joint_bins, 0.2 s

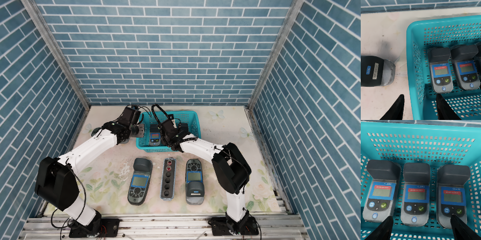R joints 42 110 80 -21 24 26, 415 -24 119, 70 8 -71, 12 -99 1, 76. L joints -26 94 76 -34 -13 -17, 411 146 175, 64 -6 -76, -8 -100 1, 45. Camera -131 -52 890, 64 -2 -76, -2 -100 1

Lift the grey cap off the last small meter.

123 150 154 124 127 129 205 130 126 122 134 129 132 123
